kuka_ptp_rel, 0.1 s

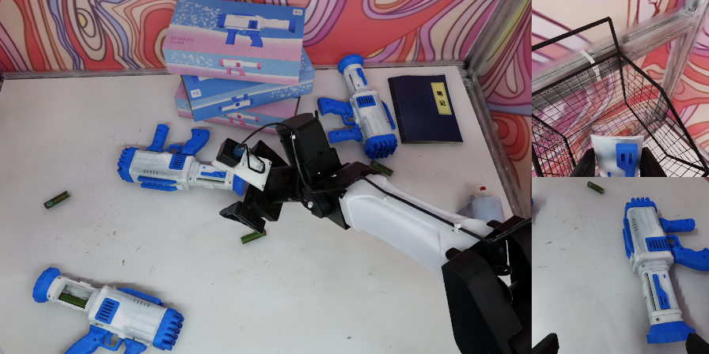R joints 32 108 70 -7 -31 -30, 372 17 124, 26 75 -61, 95 -30 3, 92. L joints 8 123 142 -55 -43 -23, 512 494 376, 48 77 -43, 83 -55 -5, 34. Camera 20 -17 795, 49 -3 -87, -3 -100 2

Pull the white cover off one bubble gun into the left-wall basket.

R: PTP_REL {A1 -1.35, A2 1.00, A3 0.34, A4 0.24, A5 -1.41, A6 -1.03}
R: GRIP(92.4)
L: PTP_REL {A1 -0.03, A2 0.02, A3 0.10, A4 -0.23, A5 -0.12, A6 -0.14}
L: GRIP(0.0)
